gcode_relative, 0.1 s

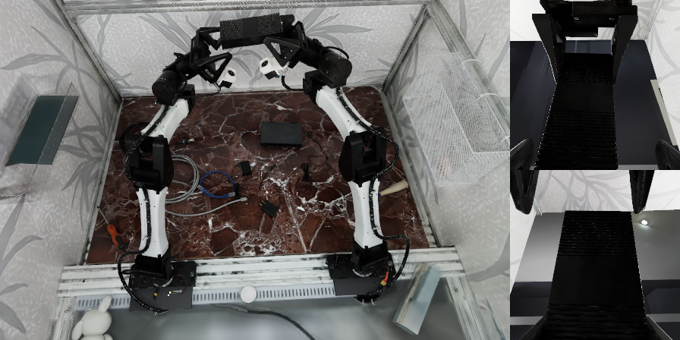R 451 -31 505, -2 85 53, -100 -2 -1, 67. L 462 69 466, 0 -85 53, 100 0 1, 91. Camera -144 20 939, 47 -1 -88, -4 -100 -1

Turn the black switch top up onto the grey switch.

T1 G91 G1 X0.0 Y0.0 Z0.0 A-0.1 B0.2 C-0.1 S25.6
T2 G91 G1 X0.0 Y0.0 Z0.0 A0.0 B-0.3 C-0.1 S91.8
